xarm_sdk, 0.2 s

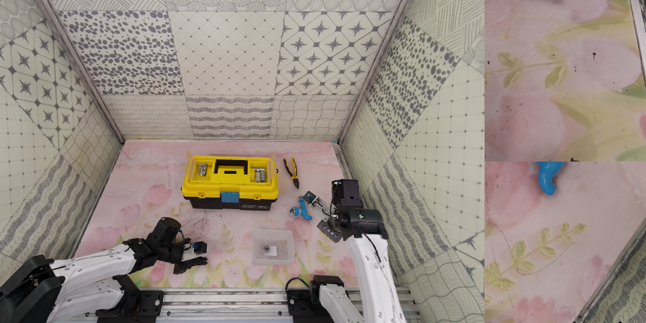R 186 -344 196, 42 -20 -89, 60 -68 44, 54. L 116 79 43, 0 -76 -65, -100 0 1, 10. Camera -140 -52 873, 65 -1 -76, 0 -100 0
right.set_servo_cartesian([186.4, -344.2, 195.9, 153.8, -9.2, 45.9])
right.set_gripper_position(497)
left.set_servo_cartesian([116.1, 79.2, 43.1, 179.4, -49.5, -89.3])
left.set_gripper_position(89)

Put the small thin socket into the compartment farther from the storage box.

right.set_servo_cartesian([186.5, -344.2, 196.0, 153.8, -9.2, 45.9])
right.set_gripper_position(493)
left.set_servo_cartesian([151.7, 74.7, 89.7, 181.0, -43.1, -86.7])
left.set_gripper_position(0)
